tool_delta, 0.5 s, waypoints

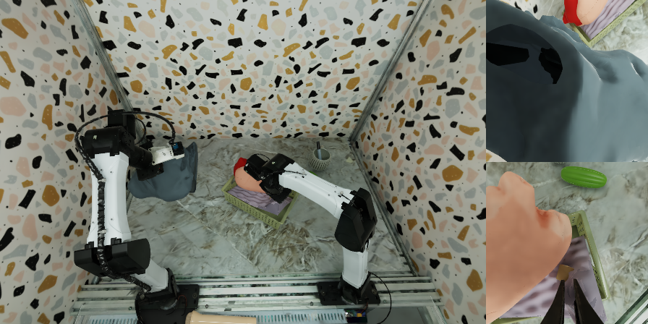R 137 726 445, 26 91 32, 68 7 -73, 13. L -257 554 436, 21 88 42, 35 34 -87, 4. Camera 875, 0 77 64, 100 0 0

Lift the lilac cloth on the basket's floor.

R482497553503500492487 L500500501500500500496
